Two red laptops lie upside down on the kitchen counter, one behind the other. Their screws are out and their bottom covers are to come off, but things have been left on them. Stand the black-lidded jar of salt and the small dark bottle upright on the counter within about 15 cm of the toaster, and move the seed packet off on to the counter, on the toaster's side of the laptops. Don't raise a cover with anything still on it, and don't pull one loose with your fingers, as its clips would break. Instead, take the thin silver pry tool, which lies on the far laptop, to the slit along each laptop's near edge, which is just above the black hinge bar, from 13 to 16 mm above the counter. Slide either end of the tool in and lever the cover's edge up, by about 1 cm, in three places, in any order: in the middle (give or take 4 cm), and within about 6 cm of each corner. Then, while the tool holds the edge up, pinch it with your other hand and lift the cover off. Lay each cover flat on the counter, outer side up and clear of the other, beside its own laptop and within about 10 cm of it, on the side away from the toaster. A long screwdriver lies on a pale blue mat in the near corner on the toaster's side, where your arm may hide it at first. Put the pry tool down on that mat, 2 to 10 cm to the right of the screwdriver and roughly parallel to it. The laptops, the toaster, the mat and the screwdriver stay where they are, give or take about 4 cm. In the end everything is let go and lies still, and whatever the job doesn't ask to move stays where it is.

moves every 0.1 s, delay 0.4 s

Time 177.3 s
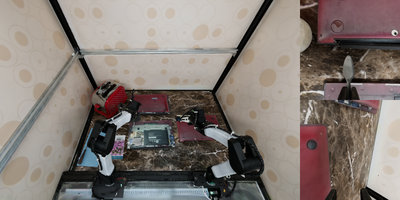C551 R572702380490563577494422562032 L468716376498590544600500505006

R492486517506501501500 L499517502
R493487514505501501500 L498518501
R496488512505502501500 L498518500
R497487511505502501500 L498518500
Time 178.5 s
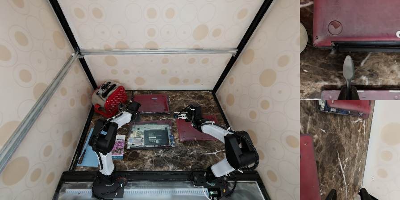C551 R568699385489559580494419559032 L468719377498590544600500504006

hold
hold
hold
R494501501 L500501501501499500495
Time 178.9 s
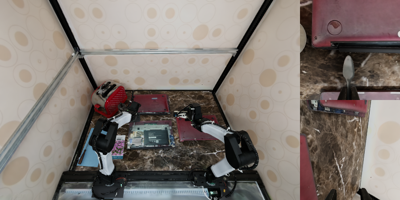C551 R568698386490558581495418558032 L468720378499590544600500503006

R488501503501500500500 L500503503502499500495
R479503505502501500500 L500504504
R475503507503502500500 L500505505502499501495
R473503508503503500500 L499504506
R475501509504504500500 L499504507
R476500510504505501500 L499502507
R476500510504506501500 L499500509
R476501510504506501500 L499497511
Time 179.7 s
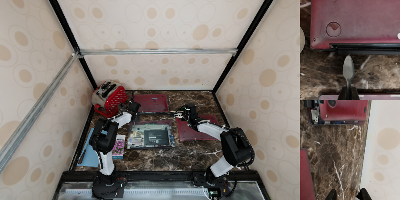C551 R560699388490557581494418557032 L468721379499589545600499503006

R476502509504505500500 L499495514503499500495
R477502509504505500500 L499493515504499500495
R477502509504505500500 L499493516503499500495
R476502509504505501500 L499493518504499500495
